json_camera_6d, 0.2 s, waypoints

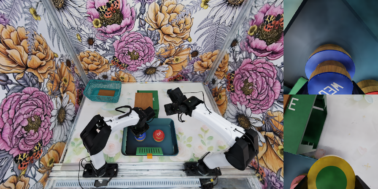R 187 93 812, -11 17 98, 96 -22 15, 63. L -9 262 848, 2 63 77, 75 -52 41, 57. Camera 886, -2 -64 -77
{"right": {"position": [0.187, 0.093, 0.812], "rotation": [-0.239, -0.961, 0.138, 0.964, -0.218, 0.150], "gripper": 0.063}, "left": {"position": [-0.009, 0.262, 0.848], "rotation": [-0.664, -0.570, 0.484, 0.747, -0.522, 0.411], "gripper": 0.057}}

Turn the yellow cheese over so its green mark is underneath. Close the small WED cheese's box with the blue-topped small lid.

{"right": {"position": [0.187, 0.093, 0.812], "rotation": [-0.239, -0.961, 0.139, 0.964, -0.218, 0.150], "gripper": 0.053}, "left": {"position": [-0.011, 0.264, 0.848], "rotation": [-0.671, -0.565, 0.480, 0.742, -0.513, 0.431], "gripper": 0.046}}
